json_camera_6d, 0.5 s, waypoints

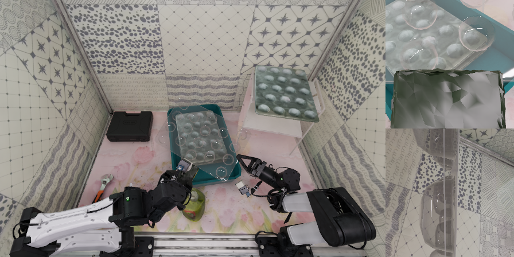R 190 117 765, -82 -53 22, -11 -23 -97, 4. L -30 169 667, 40 -28 87, 84 48 -23, 51. Camera 884, 0 -64 -77
{"right": {"position": [0.190, 0.117, 0.765], "rotation": [-0.558, 0.820, -0.130, -0.108, -0.227, -0.968], "gripper": 0.004}, "left": {"position": [-0.030, 0.169, 0.667], "rotation": [0.353, -0.829, -0.435, 0.845, 0.482, -0.234], "gripper": 0.051}}

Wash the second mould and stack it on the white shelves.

{"right": {"position": [0.190, 0.119, 0.769], "rotation": [-0.565, 0.813, -0.139, -0.114, -0.244, -0.963], "gripper": 0.000}, "left": {"position": [-0.048, 0.180, 0.647], "rotation": [0.344, -0.837, -0.427, 0.869, 0.455, -0.193], "gripper": 0.047}}
